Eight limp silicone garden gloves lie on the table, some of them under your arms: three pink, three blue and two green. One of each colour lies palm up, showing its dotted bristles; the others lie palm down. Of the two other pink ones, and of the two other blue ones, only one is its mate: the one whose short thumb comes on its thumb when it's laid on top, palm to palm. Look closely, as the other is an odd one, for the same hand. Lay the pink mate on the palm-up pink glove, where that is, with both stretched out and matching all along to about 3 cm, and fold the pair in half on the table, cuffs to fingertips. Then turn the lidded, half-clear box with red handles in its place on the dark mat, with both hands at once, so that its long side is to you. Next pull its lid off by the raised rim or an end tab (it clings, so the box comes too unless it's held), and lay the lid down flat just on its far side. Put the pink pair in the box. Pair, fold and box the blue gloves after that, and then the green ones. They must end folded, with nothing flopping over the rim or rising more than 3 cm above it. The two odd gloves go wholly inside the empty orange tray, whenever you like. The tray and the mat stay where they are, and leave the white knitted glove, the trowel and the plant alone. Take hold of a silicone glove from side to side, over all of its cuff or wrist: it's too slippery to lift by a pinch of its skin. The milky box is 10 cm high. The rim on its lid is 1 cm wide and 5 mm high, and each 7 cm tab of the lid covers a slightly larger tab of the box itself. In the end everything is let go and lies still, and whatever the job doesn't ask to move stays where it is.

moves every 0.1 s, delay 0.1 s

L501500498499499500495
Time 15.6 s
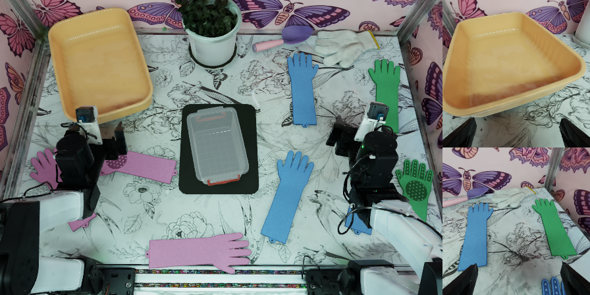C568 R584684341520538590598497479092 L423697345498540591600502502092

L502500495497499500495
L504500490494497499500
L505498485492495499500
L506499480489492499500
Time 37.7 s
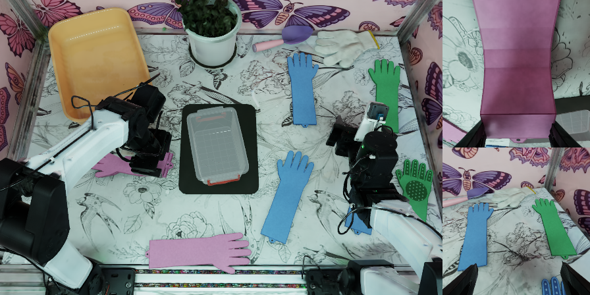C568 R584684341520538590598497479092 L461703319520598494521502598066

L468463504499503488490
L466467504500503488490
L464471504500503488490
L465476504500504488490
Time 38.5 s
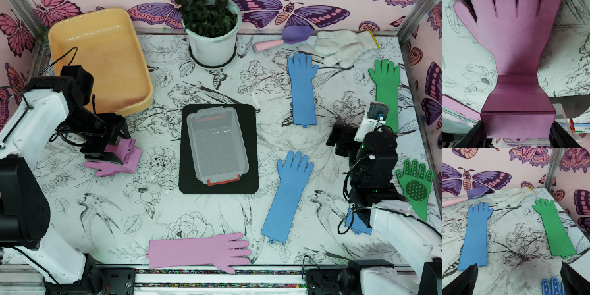C568 R584684341520538590598497479092 L438696325541591490520502598066

L480495502500504492490
L484496501501504494490
L487496501501503496490
L487497501501502497490
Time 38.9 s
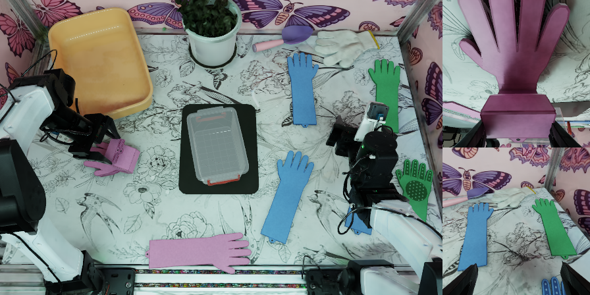C568 R584684341520538590598497479092 L431699326546588488522502597066

L487497502
L488496502
L489495503
L490495503
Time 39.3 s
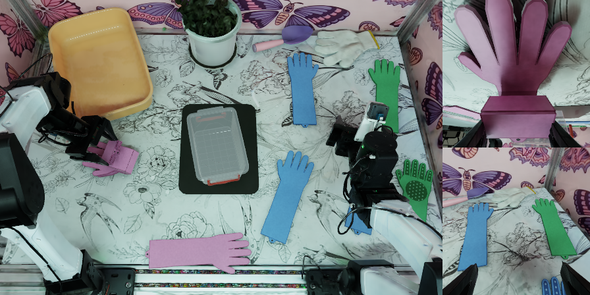C568 R584684341520538590598497479092 L429702326547587486524502597066

L490496504
L489497504
L490496504
L491494503
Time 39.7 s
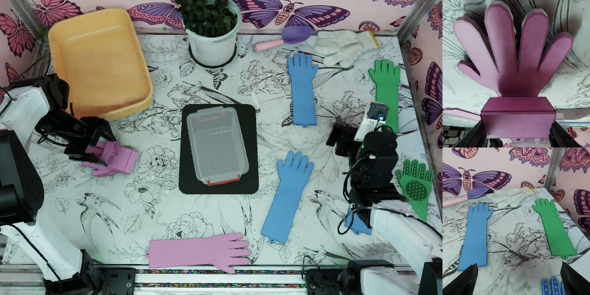C568 R584684341520538590598497479092 L427704326548587486524502597066

L493492503
L494491503502499500514
L494491503502499500511
L494491503502499500508
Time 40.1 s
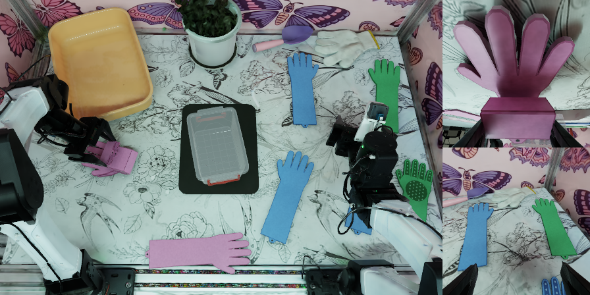C568 R584684341520538590598497479092 L427704327548587486524502597072

L495491502
L497492501
L500494498
L500495498
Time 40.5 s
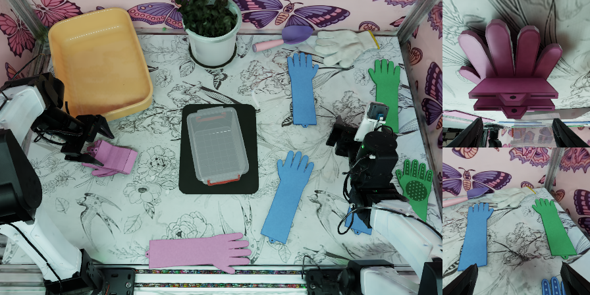C568 R584684341520538590598497479092 L425703328548587488523500597077

L500496498
L500496499
L500497500
L500497501
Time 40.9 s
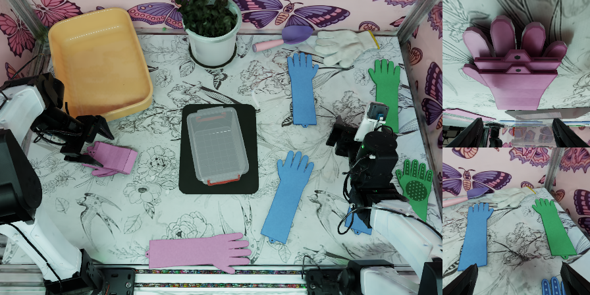C568 R584684341520538590598497479092 L425703327548587487524501597077

L500497501
hold
hold
hold
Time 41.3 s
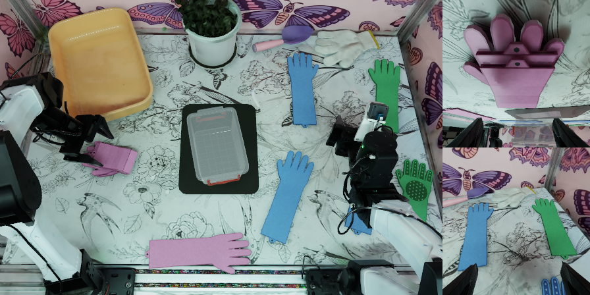C568 R584684341520538590598497479092 L425702327548587488524500597077

hold
R495500496499499500500 L502498499500501500500
R489500492498498501500 L504496498501502501500
R478501484496497501500 L508494495502507502500
R469501477494496502500 L513493492503511504500
R474505477494498501500 L512496491502511504500
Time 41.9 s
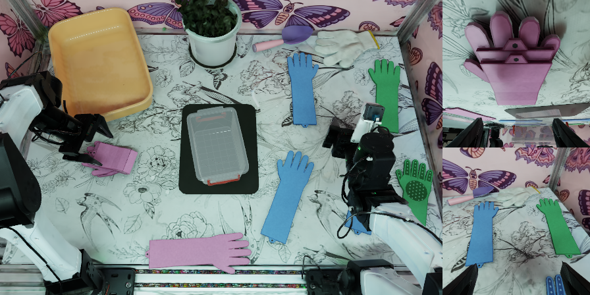C568 R577682338515539591599498485092 L426699327547588489526498596077

R477509474492499501500 L515500488502512504500
R477513471490500501500 L514503485502513505500
R472512468489499501500 L516505483502515506500
R482511474491501501500 L512505488502513505500
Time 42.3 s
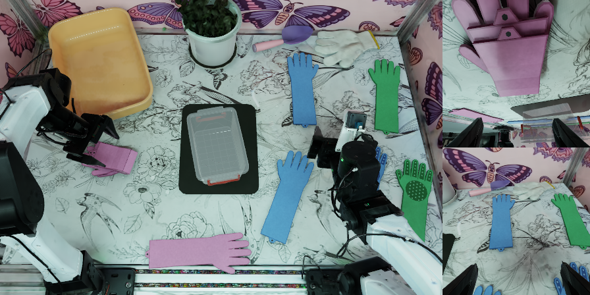C568 R566682331507544590600499493092 L431697324542590487538495592077

R484510475491502500500 L512505491503513505500
R481507475491502500500 L512506492504514505500
R472502472492500500500 L514506491505515506500
R481497480495502501500 L512506494505513505500
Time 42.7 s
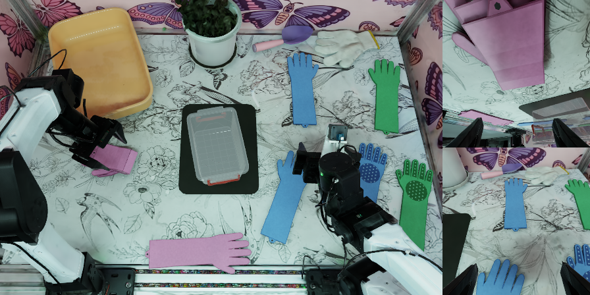C568 R556686323502552585600498499092 L436696322538591485550494587077

R484497480495503500500 L511506498505513505460
R482499478494503500500 L512507501506513505460
R474498474494500500500 L515507502507515506460
R483498481495502500500 L512506502506513505463
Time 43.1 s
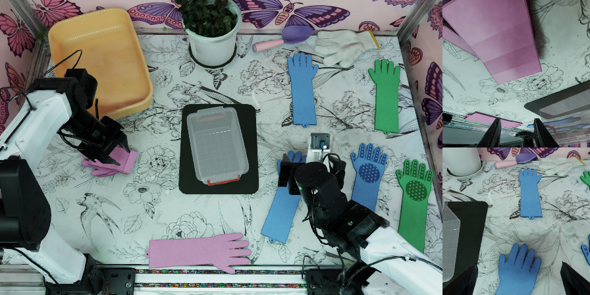C568 R546685316497557582600500504092 L441696321533593485560491579028

R485500481495503499500 L512505505507513504473
R483501479494503498500 L512505508507513504500
R474500475494500498500 L515504511509515504500
R483499482496502499500 L513503511508513504500
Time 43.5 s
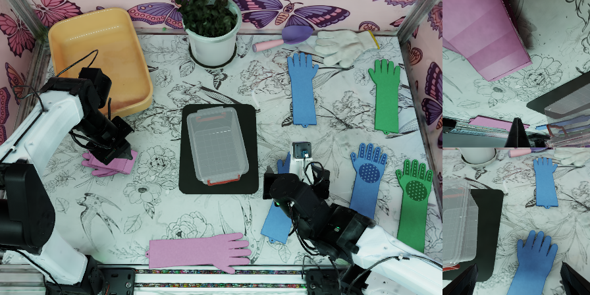C568 R536686309493563578600501509092 L445696321529594485570489571000

R484501485496503498500 L513503514509513503500
R481503486495502498500 L514502516509514503500
R471504483494499498500 L518502518510516503500
R481501489497501499500 L514504515508513503500
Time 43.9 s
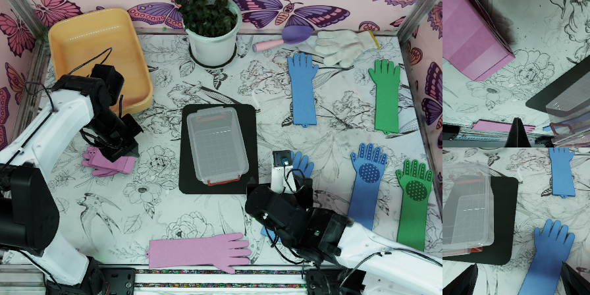C568 R527687304491568573599501512092 L450694323526596489579485560000

R480504492497501499500 L514507514508513503500
R476508495496500498500 L514509514507514503500
R466511494495498498500 L518508517509516503500
R475508495496498499500 L515509516507513502500
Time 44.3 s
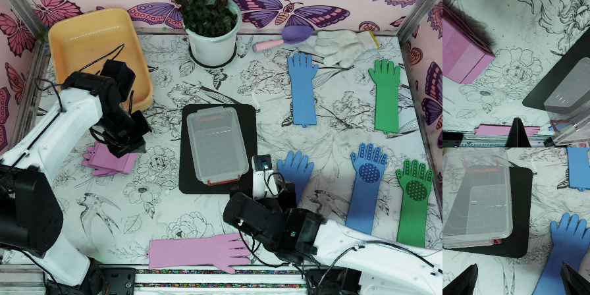C568 R518690301490571569599500514092 L454692325525597492586482549000

R474508496495498500500 L517509517508514502500
R472509497495497500500 L519509518509516502500
R469509498495497500500 L520509518509516502500
R475509497496497500500 L524508519510518501500
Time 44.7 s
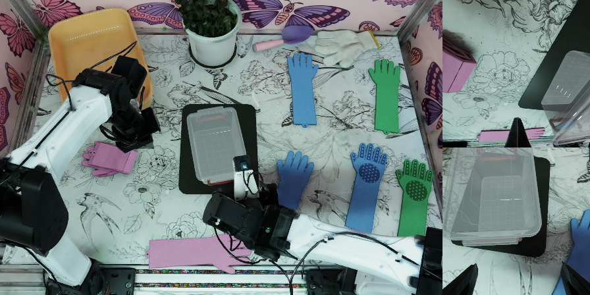C568 R510693301489575566599500517092 L458691327524597495591480537000

R483505497497498500500 L522508519510517500500
R486502498 L521508520510516500500
R490501498 L516510517508512501500
R494500499 L514510516507511501500
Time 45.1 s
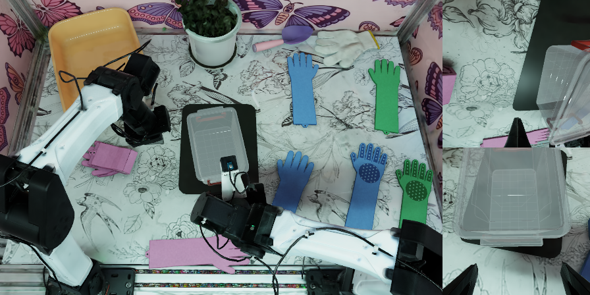C568 R504696300487577563598501520092 L465690330525597499595476520000

R498499499 L513510515506510501500
L514509515506510500500
R499499499 L514509514506509500500
L514510513506508500500
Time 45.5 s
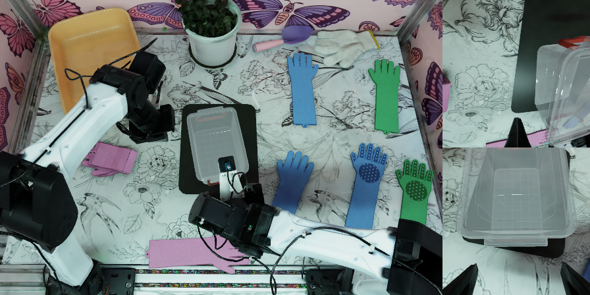C568 R504696300486577562598501520092 L466690331525597500596475513000

L514510513506508500500
L515510514506508500500
R502500500 L513510514505507500500
R503500500 L510510513504505500500
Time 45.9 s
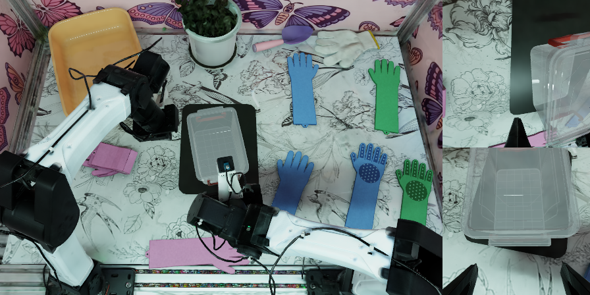C568 R503696300486577562598502520092 L469690332526597501596474505000

R502500501 L508510511503503500500
L507511510503502500500
L507511510503502501500
L507511510503502501500
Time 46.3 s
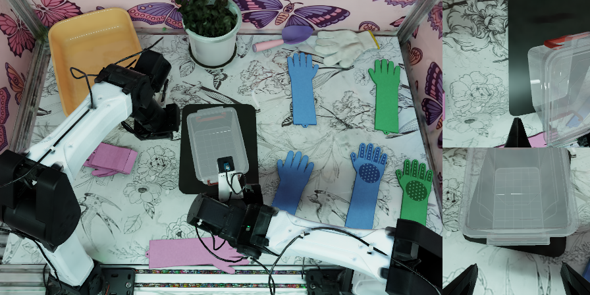C568 R503696300487577562598501520092 L469690333526597502596474504000

L506509508
L504505506
L501501504
L500500502
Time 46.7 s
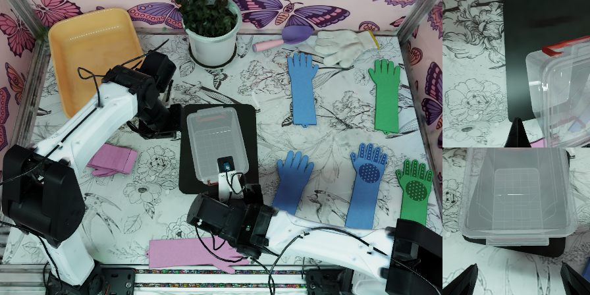C568 R503696300487577563598501520092 L471693334526597503597474502000

hold
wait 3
R499502503 L501501499
R498504507 L501502500
R496505512500501501500 L503505501
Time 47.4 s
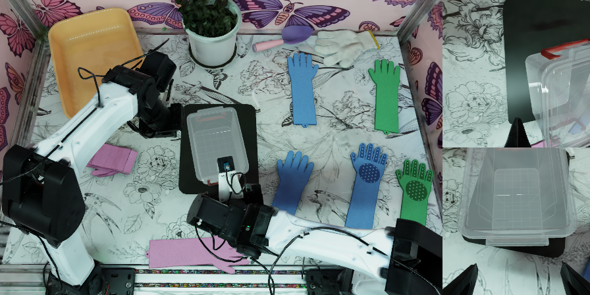C568 R503696300487577563598500520092 L471693335525597504597474502000

R494505516 L503507502
R495502514 L503506502
R495500513 L503507502
R494499511 L503507503
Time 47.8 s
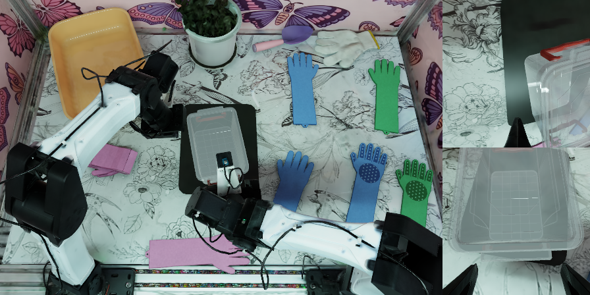C568 R503698304489577563598499518092 L472694335525597503597475501000

R494499509 L503506502
R495500508 L503508502
R495500507 L504509502
R495500506 L504510502
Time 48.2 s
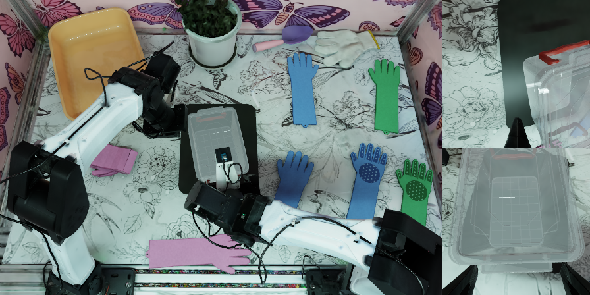C568 R502697307489576564598499518092 L473695336526597504597474500000

R495500505 L504511502
R496500504498499502464 L503509502
R496501503498499502464 L502509502
R497501502498499502482 L501507501
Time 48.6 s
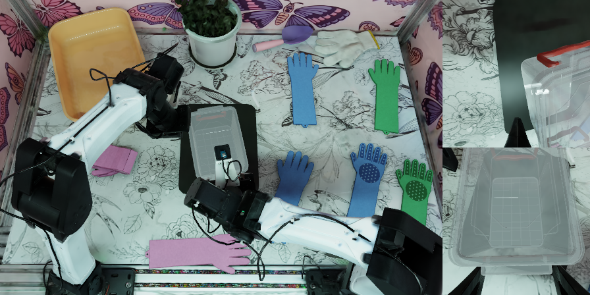C568 R502697307489576564598499518072 L474697337526597504597474500000

R497501501499499502487 L501505500
R497501501499499502487 L500504499
R498501501499499502487 L500503499
R498501500 L499503499
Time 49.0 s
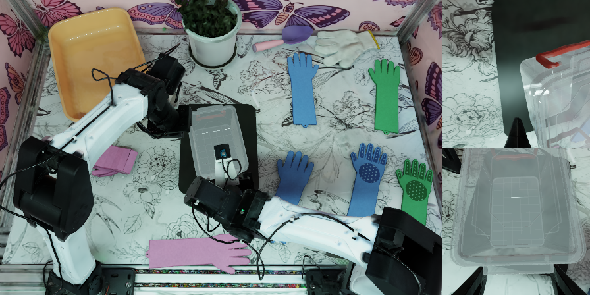C568 R502697308488576564598500518069 L475698337526597504597474500000

R498501499 L499503499
R498501499 L499503499
R498501498 L499503499
R499501498 L499503499
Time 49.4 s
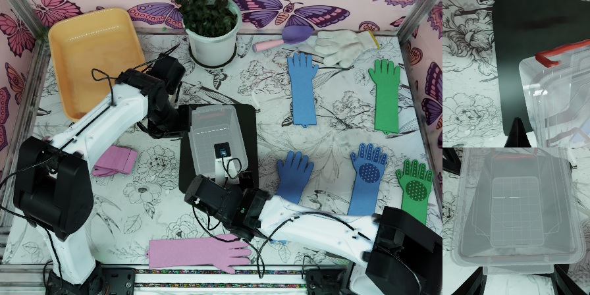C568 R502697308488576563598500519069 L475698337526597504597474501000

R499501498 L499503499
R499501498 L499502499
R499501498 L499502499
L499501499
L499501498
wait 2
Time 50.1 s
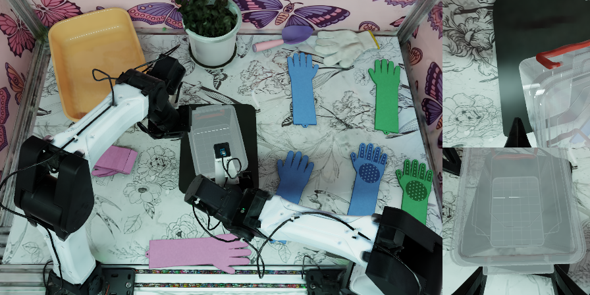C568 R502697308488576563598500519069 L475699337525597504597474502000

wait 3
L503499506
L507499512
L511499513
L513496510
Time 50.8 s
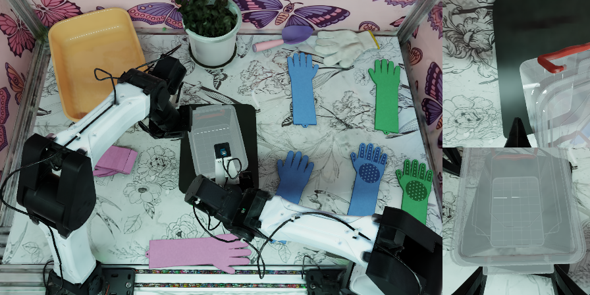C568 R502697308487576564598500519069 L475700338525597503597475502000

R502500500499499500490 L513495504501501499500
R503499500499497500490 L514494502
R506499500499493499490 L513494499502501499500
R508499500499489499490 L513495497503500499500
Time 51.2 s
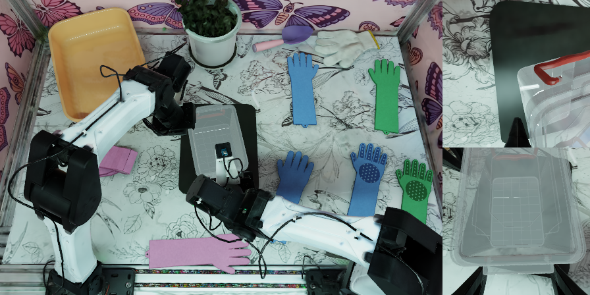C568 R502697308485576563598503519069 L477700340523597504597477502000

R511500501500484497490 L512495494504500499500
R512501502500481496490 L511495492505500498500
R511500503501479496490 L509491492507501498500
R510500503501477496490 L509486494509501497500
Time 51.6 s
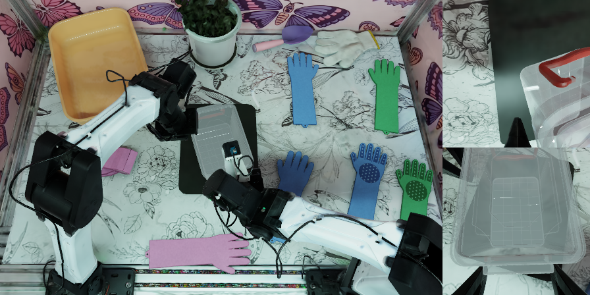C568 R506697309479576561596504529069 L477703337520598504598480503000

R508500503501476496490 L508484496510500497500
R508501504501476496490 L508484496509500497500
R507500504501476496490 L508484496509500498500
R507500504501475496490 L508485496509500498500
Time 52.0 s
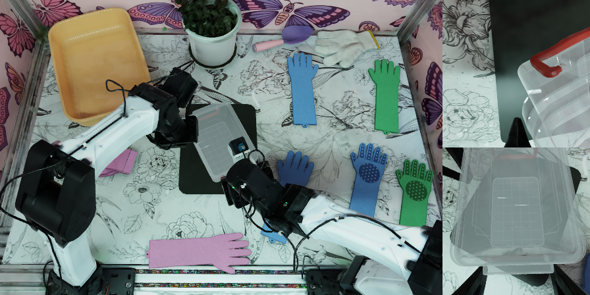C568 R511697312468576557590504544069 L477702333518598508598481502000

R507501503501475496490 L508485496509500498500
R506500503501475497490 L508486496509500499500
R505500502501474497490 L507486497509499499500
R505500502501474497490 L507486497509499500500
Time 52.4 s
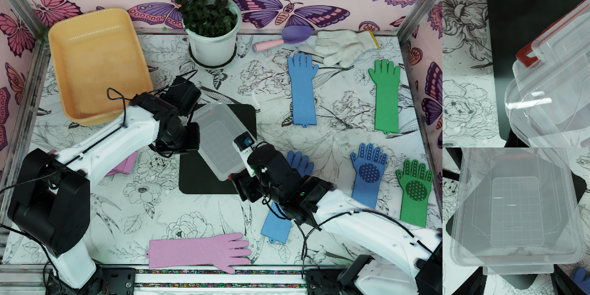C568 R515697316459576549579503561069 L478702329516598512599483501000

R504500502501474498490 L508486497509499500500
R504500502501474498490 L508486497508499500500
R502500503501474498490 L507486497508499500500
R501500504501474498490 L507487498508499500500
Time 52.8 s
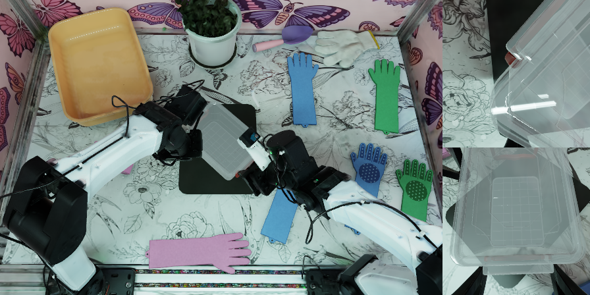C568 R519697318451576543568503573069 L479702325513598514599486501000

R500500504501473498490 L508487499508499500500
R500500504501474498490 L509487499508499500500
R500500504500474498490 L509487499508499500500
R499500504500474498490 L509487498508499501500
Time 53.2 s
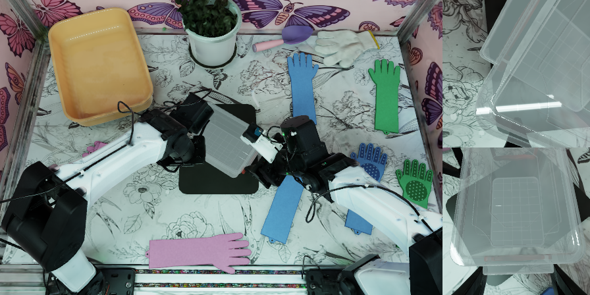C568 R521697323445576534554501584069 L480702322510598517600490500000

R499499503499474499490 L508487498508498501500
R499499501499474499490 L508487498507498502500
R499499501498474499490 L507487498506498502500
R499499501498474500490 L506487498506498502500
